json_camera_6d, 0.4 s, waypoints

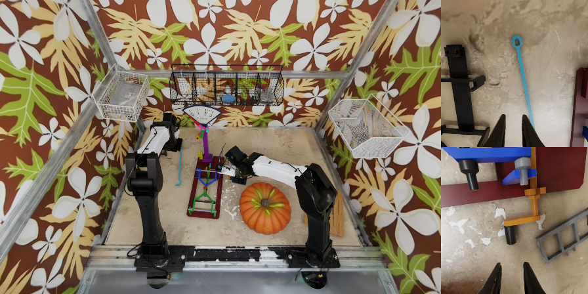R 84 148 924, -10 34 94, 21 -91 35, 24. L -247 13 979, -6 37 93, 99 15 1, 18. Camera 881, 0 -63 -78
{"right": {"position": [0.084, 0.148, 0.924], "rotation": [-0.973, -0.229, -0.023, 0.206, -0.912, 0.353], "gripper": 0.024}, "left": {"position": [-0.247, 0.013, 0.979], "rotation": [0.133, -0.916, 0.378, 0.989, 0.146, 0.006], "gripper": 0.018}}

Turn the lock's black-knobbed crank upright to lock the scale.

{"right": {"position": [0.076, 0.154, 0.942], "rotation": [-0.986, -0.143, -0.092, 0.095, -0.914, 0.395], "gripper": 0.024}, "left": {"position": [-0.236, 0.035, 1.011], "rotation": [-0.027, -0.818, 0.574, 0.999, 0.004, 0.052], "gripper": 0.019}}
